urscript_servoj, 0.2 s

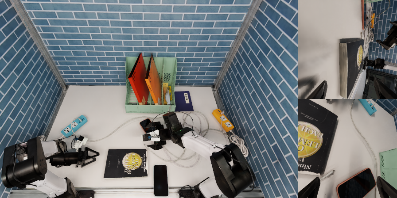R joints 28 85 44 -9 -35 -70, 273 -56 112, 21 75 -63, 87 15 47, 90. L joints 25 92 28 -46 63 26, 185 224 56, 20 -88 -43, 4 -43 90, 71. Camera -115 -45 905, 63 -2 -77, -1 -100 1
servoj([0.4857, 1.4749, 0.7662, -0.1538, -0.6052, -1.2268]) # right
rq_move(1) # right
servoj([0.4313, 1.6046, 0.4850, -0.8104, 1.0948, 0.4545]) # left
rq_move(53) # left

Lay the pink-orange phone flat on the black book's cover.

servoj([0.4995, 1.6073, 1.0660, -0.4951, -0.3011, -0.7629]) # right
rq_move(0) # right
servoj([0.5045, 1.6069, 0.6654, -1.1632, 1.0763, 0.5927]) # left
rq_move(17) # left
